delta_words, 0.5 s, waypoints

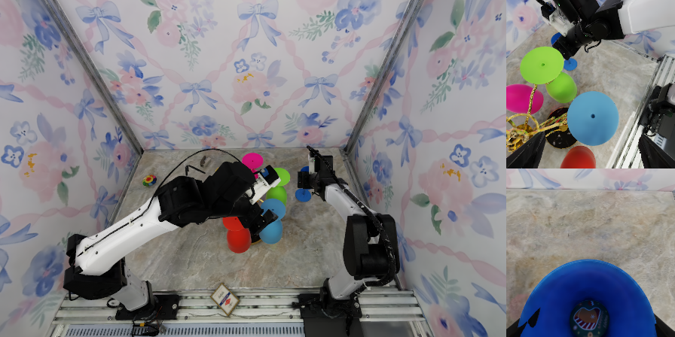R 229 737 555, -3 72 70, 100 0 4, 80. L 23 517 299, 63 68 37, 51 -1 -86, 91. Camera 879, -1 77 64, 100 1 0

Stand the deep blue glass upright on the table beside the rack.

R left 1 near 2 tipaway 0 open 12 L right 13 down 15 away 6 tipnear 1 tipleft 2 open 1
